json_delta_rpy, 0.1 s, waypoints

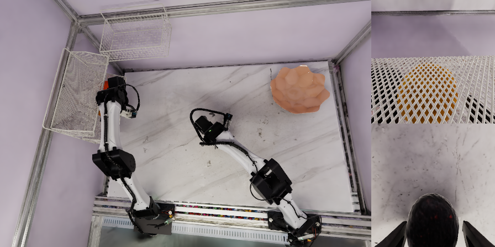R 349 -8 27, 19 -15 -97, -42 -90 6, 69. L 426 523 176, -7 74 -67, -100 -3 7, 78. Camera 146 -1 977, 27 17 -95, 5 -99 -16

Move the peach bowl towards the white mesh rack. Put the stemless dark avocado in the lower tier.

{"right": {"position": {"x": -10.0, "y": -0.5, "z": 30.0}, "rotation": {"roll": 0.0, "pitch": 0.1, "yaw": -0.8}, "grip": 0.76}, "left": {"position": {"x": 1.0, "y": -20.0, "z": 20.0}, "rotation": {"roll": 0.0, "pitch": -0.4, "yaw": -0.2}}}
